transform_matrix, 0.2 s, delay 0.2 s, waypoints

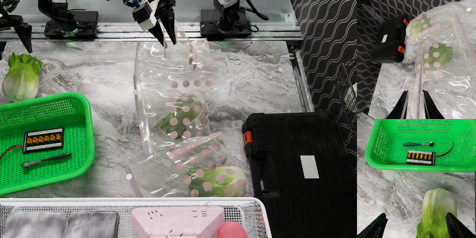R 241 -358 182, 68 20 -71, 26 -97 -2, 83. L 257 90 242, 69 40 -61, 12 -89 -45, 23. Camera 677 113 716, -38 0 -92, 1 100 0
right matrix: 0.687 0.256 0.680 0.241 0.165 -0.966 0.197 -0.358 0.708 -0.023 -0.706 0.182; gripper: 0.083
left matrix: 0.717 0.117 0.687 0.257 -0.239 -0.885 0.400 0.090 0.655 -0.451 -0.606 0.242; gripper: 0.023

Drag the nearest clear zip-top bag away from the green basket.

right matrix: 0.620 0.471 0.627 0.247 0.305 -0.881 0.360 -0.324 0.723 -0.032 -0.690 0.185; gripper: 0.078
left matrix: 0.687 -0.003 0.727 0.257 -0.339 -0.885 0.318 0.114 0.642 -0.465 -0.609 0.243; gripper: 0.013
